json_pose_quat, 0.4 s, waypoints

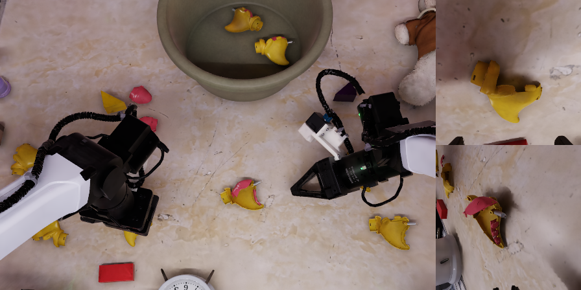R 246 -110 48, -14 81 -58, 34 -51 -79, 10. L 186 191 64, -4 2 -100, -21 -98 -1, 66. Camera -7 -1 850, 39 4 -92, 2 -100 -4
{"right": {"position": [0.246, -0.110, 0.048], "rotation": [0.460, -0.869, -0.184, -0.019], "gripper": 0.010}, "left": {"position": [0.186, 0.191, 0.064], "rotation": [0.006, -0.994, 0.107, 0.023], "gripper": 0.066}}

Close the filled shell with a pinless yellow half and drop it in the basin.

{"right": {"rotation": [0.460, -0.868, -0.183, -0.019], "gripper": 0.009}, "left": {"position": [0.203, 0.199, 0.080], "rotation": [0.000, -0.888, 0.460, 0.010], "gripper": 0.065}}
